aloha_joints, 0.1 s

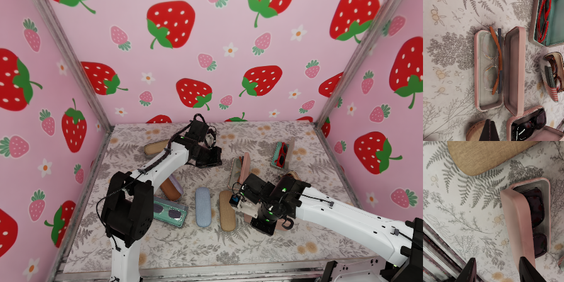R joints 50 86 68 -68 5 -13, 186 -112 121, 11 1 -99, 88 -47 10, 41. L joints -27 118 98 -38 28 -24, 420 9 131, 20 -62 -76, -24 -78 58, 0. Camera -43 74 805, 65 -4 -76, -4 -100 2
[-0.472, 2.064, 1.715, -0.668, 0.484, -0.425, 0.00, 0.872, 1.494, 1.179, -1.179, 0.089, -0.232, 0.43]

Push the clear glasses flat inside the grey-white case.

[-0.525, 2.209, 1.870, -0.650, 0.427, -0.488, 0.00, 0.825, 1.440, 1.101, -1.240, 0.017, -0.475, 0.42]
